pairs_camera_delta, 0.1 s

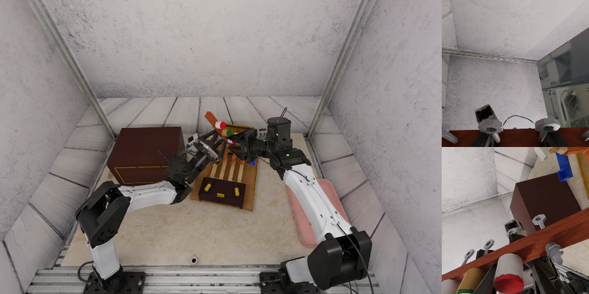R 36 -15 724, -80 -16 58, 15 88 44, 37. L 0 -39 737, 63 -77 13, -47 -51 -72, 48. Camera 881, -1 -67 -74

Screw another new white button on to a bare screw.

R: position x=+20 y=+0 z=-8 rotation rx=-0.6 ry=+1.9 rz=+1.9 grip=+1 | L: position x=-1 y=+3 z=+1 rotation rx=+0.0 ry=-0.3 rz=+0.3 grip=-44
